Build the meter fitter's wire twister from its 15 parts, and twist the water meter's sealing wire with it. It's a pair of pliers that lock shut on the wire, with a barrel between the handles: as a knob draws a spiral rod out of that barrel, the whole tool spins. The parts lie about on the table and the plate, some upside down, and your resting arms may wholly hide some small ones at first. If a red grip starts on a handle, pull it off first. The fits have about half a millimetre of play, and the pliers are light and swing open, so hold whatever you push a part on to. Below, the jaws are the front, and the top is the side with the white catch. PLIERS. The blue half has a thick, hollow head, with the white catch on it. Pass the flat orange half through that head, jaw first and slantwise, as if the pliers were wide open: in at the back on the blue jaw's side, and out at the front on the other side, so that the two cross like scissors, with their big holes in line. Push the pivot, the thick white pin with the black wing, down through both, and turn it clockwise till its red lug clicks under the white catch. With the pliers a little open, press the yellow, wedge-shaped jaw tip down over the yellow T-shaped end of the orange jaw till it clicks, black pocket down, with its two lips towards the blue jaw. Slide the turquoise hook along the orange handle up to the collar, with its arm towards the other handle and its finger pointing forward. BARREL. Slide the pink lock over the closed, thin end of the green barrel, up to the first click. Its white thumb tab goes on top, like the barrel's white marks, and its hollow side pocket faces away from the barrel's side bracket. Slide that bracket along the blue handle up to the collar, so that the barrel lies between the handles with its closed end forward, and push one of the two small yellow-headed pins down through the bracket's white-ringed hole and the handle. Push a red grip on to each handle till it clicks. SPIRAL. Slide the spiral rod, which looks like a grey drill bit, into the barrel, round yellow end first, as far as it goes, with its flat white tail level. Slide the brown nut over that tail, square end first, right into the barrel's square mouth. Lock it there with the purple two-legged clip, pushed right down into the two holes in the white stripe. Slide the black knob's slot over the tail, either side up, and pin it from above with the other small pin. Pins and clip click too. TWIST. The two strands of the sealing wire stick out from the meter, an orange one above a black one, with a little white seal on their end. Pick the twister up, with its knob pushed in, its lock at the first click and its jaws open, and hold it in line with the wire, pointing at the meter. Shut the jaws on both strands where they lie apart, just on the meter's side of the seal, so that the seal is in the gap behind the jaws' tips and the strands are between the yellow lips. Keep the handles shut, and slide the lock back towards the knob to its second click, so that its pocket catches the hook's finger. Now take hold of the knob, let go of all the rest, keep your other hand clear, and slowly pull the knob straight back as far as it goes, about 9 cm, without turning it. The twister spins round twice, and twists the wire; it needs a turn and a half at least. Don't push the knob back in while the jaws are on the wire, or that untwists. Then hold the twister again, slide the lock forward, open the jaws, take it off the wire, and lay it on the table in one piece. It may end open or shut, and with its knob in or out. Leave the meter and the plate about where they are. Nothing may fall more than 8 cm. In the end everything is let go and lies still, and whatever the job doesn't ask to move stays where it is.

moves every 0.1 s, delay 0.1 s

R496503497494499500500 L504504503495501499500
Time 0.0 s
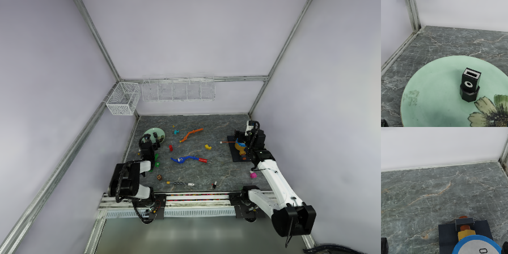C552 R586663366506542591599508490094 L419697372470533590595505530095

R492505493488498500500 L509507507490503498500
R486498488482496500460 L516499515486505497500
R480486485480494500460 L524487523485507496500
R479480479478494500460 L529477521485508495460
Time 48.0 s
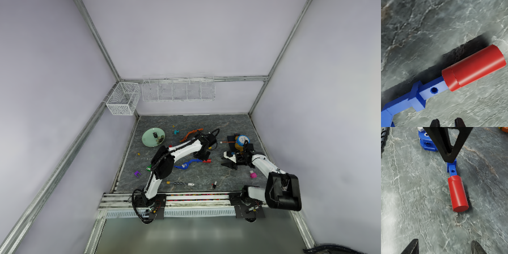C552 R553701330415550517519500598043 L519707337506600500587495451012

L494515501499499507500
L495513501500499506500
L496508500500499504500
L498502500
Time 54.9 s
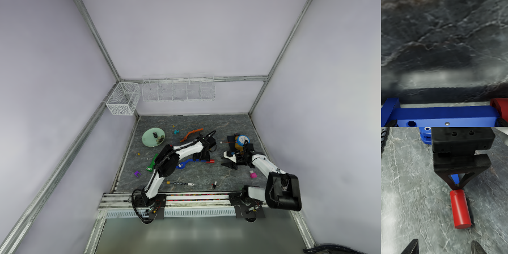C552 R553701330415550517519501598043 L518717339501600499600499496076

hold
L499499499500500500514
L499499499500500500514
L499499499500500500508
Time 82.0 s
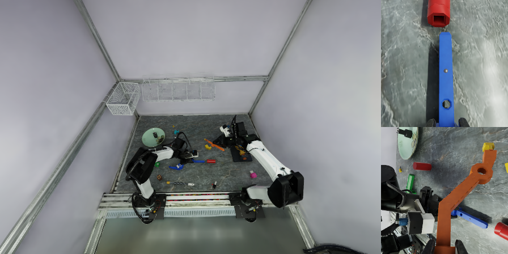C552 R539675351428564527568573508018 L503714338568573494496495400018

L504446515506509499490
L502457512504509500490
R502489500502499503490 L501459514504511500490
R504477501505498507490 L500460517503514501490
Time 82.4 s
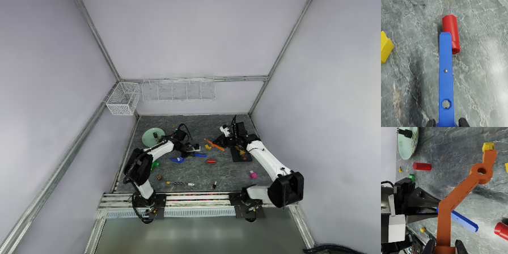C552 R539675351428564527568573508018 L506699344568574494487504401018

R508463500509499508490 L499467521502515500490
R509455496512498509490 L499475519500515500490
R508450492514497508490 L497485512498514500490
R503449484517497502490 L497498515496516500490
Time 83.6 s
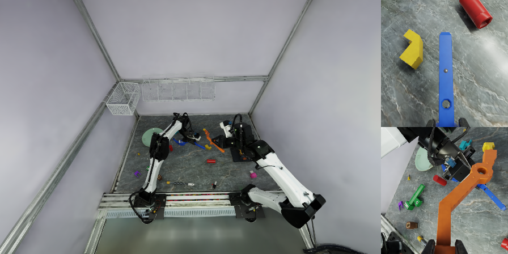C552 R530651339433557548574555538018 L507707369559575469450504414018

R494518481510513487490 L497520501494501497490
R491517476513513488490 L498513499495500497490
R490510477516514492490 L499509499495499497490
R491502481519517497490 L499504499496499497490
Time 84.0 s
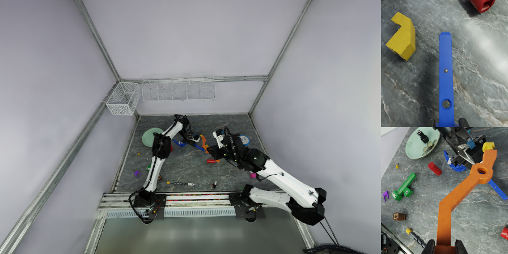C552 R524656327442561554581541542018 L506713369558574466448502415018

R491499482520518501490 L499502498495499497490
R499496494516517503490 L499501497495499497490
R499495494515517506490 L499501497495498497490
R497494490515516509490 L499499498495498497490
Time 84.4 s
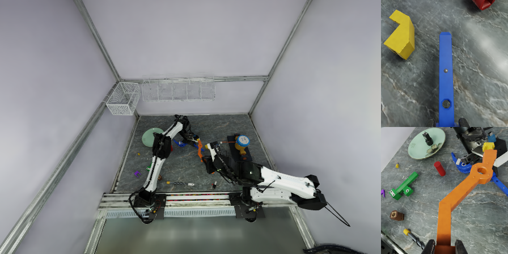C552 R518657318446552566584534542018 L506714369558574466447502415018

R493498484514513508490 L499499497495498497490
R489503481513511508490 L498500497495498498490
R488506484512512508490 L499501496496499499490
R485509480512511509490 L499501496497499500490
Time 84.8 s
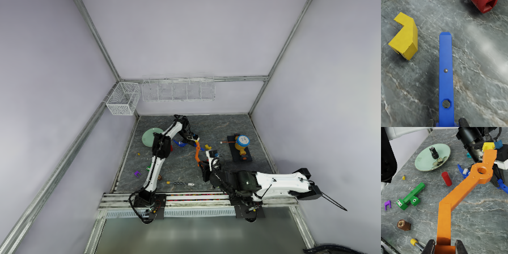C552 R512657309445541573583534544018 L506713370561571466449502414018

R491506486510509508490 L500501496
R490510492508509505490 L499501497
R487515495508508503490
R480523491508507500490
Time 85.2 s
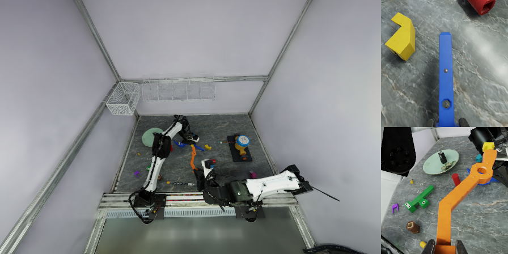C552 R505661302445534576583535545018 L506714369561571465449501414018

R485521491507505500490
R487524498505505498490
R487525506505506496490
R483532509505506493490
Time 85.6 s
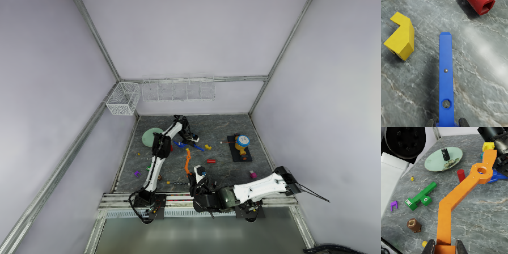C552 R495671298446533577584529546018 L506714369561571464449500414018

R488526508504505494490
R489523514503505495490
R488521518502505495490
R484528521502505493490
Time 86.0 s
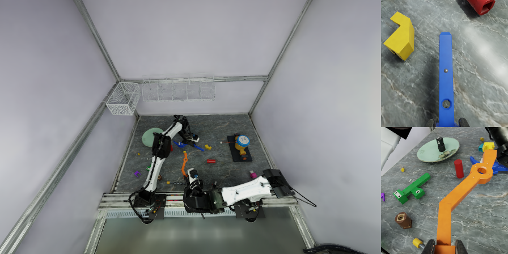C552 R491679301451536580587523543018 L506714369561571464449500414018

R488523514502503493490
R490523514501502493490
R490523518500502494490
R487529524500503492490
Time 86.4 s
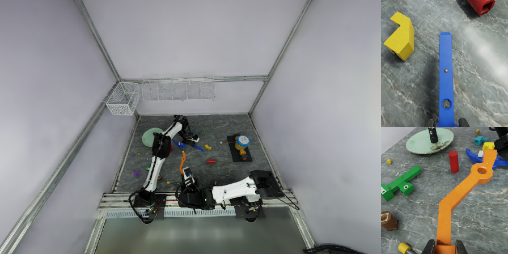C552 R487688306456540581590516541018 L506714369561571464449500414018

R492524518500502493490
R494525517500501493490
R494524519500501494490
R492531525499503493490
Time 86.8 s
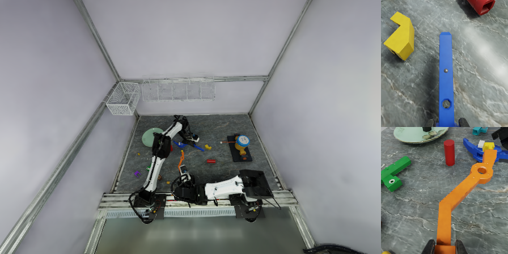C552 R483697312460544580591510540018 L506714369561571464449500414018

R496524520500502494490
R497523517500502495490
R498518515500501496490
R498521516500501496490
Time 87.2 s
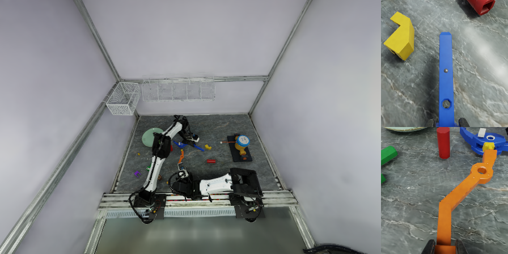C552 R481705317464548580592505538018 L506714369561571464449500414018

R500520516500502496490
R501516514501501497490
R500511511
R501508510
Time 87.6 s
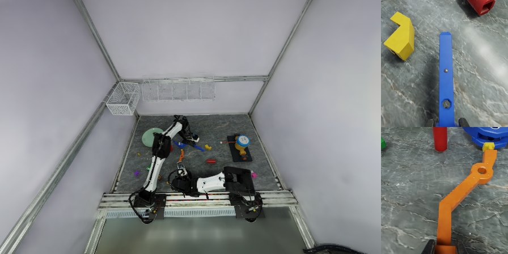C552 R481711322466550580593503537018 L506714369561571464449500414018

R502508509
R503510509502502498490
R505510509502502497490
R506508510502502497490
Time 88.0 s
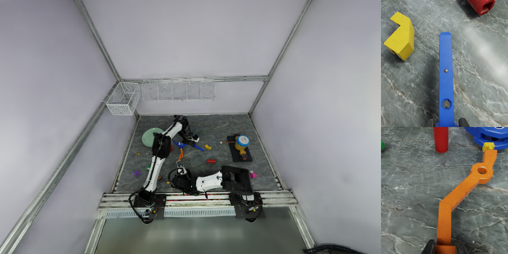C552 R480714324466550580593503537018 L506714369561571464449500414018

R505504510502502498490
R505502508501502498490
R505503505
R505503503
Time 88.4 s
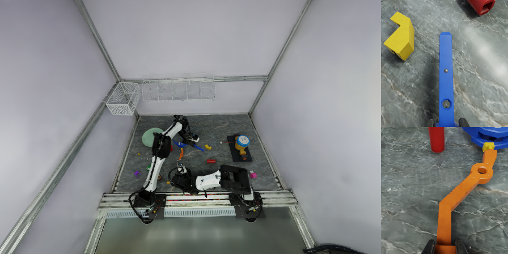C552 R480714326467550580593503536018 L506714369561571464449500414018

R505503502501501498490
R506503503502501497490
R506503503502502497490
R506503503502502498490
R506503503
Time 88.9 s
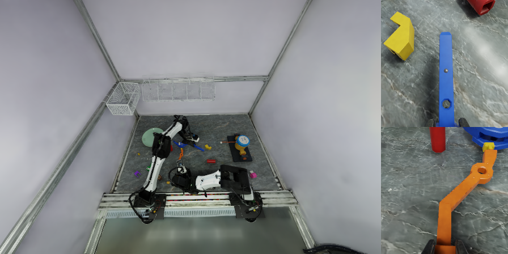C552 R480714325467550580593502537018 L506714369561571464449500414018

R505501502
R505501502
R504501501
R504501501
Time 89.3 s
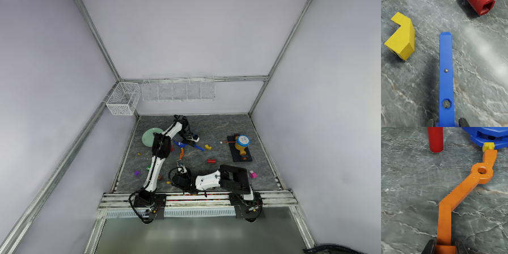C552 R481714326468549581593501536018 L506714369561571465449500414018

R503502500
R502502500
hold
hold
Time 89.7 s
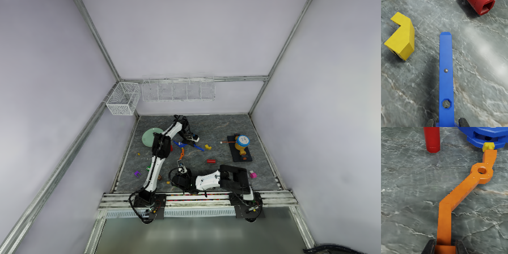C552 R481715326469549582594501535018 L506714369561571465449500414018

hold
R500500501499499498490
R500500502
R500499503499500497490
R499498503
R498498501
R496497501
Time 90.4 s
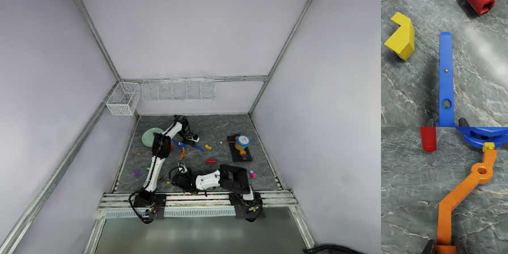C552 R482715327471549582594498534018 L506714369561571465449500414018

R495496500
R494496500
R494496500
R494496500
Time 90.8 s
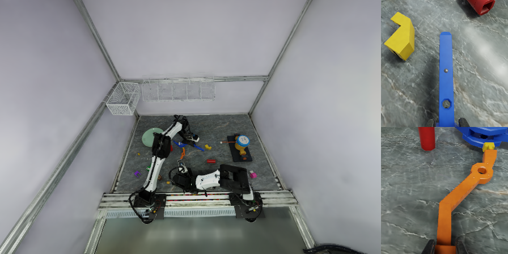C552 R482715327471550582594498534018 L506714369561571465449500414018

R495496500
R497498500
hold
hold
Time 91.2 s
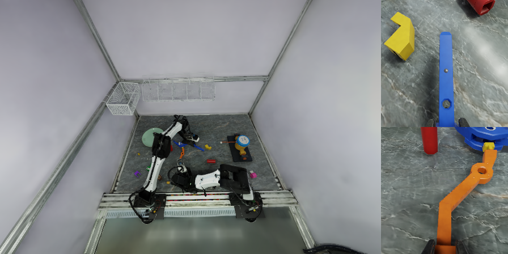C552 R481714328471550582594498534018 L506714369561571465449500414018

hold
R498500499
R499500499
hold
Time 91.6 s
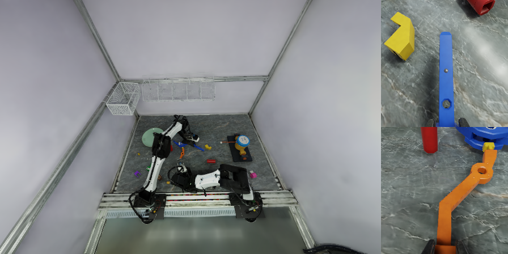C552 R481714327471550581594498535018 L506714369561571465449500414018

R497499501500499501490
R495498503500498501490
R495497505
R495497507
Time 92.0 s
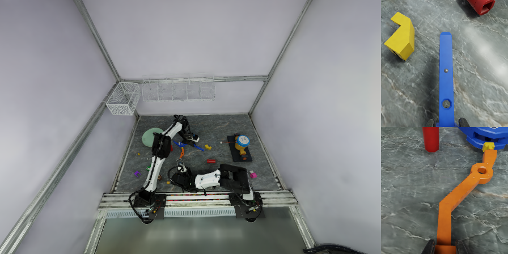C552 R481715328470551581593497536018 L506714369561571465449500414018

R494497508 L500500499
R493497509500499503490 L501500498499500500490
R493498510500500503490 L501500498
R493497509501500503490
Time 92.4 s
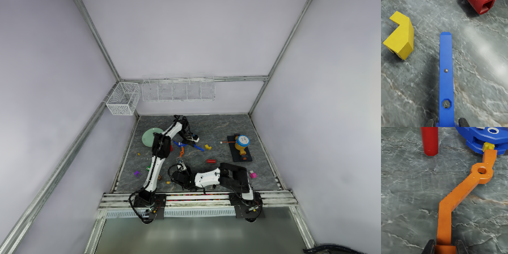C552 R480714331470551581593497536018 L506714369561571464449500414018

R493497508501499503490
R493497508501499503490 L500499499
R493497509501499503490
R493497510501500503490
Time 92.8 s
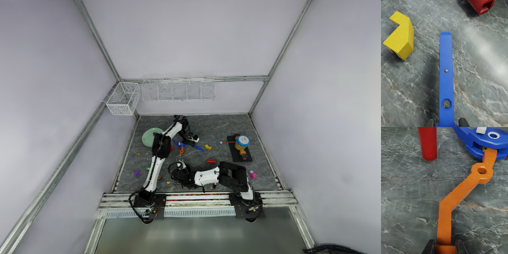C552 R480714333470551581593497536018 L506714369561571464449500414018

R493497507501500503490
R495497506
R496497507
R496497506
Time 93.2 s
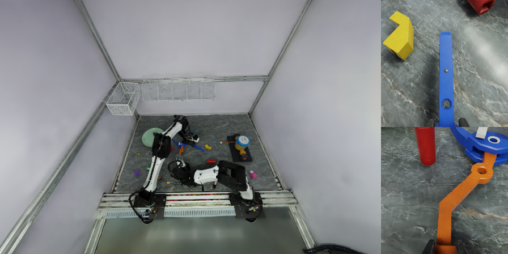C552 R479714336470551581593497536018 L506714369561571464449500414018

R497498504500500502490 L500499500
R498500501 L500499502
R497500500
R498500500
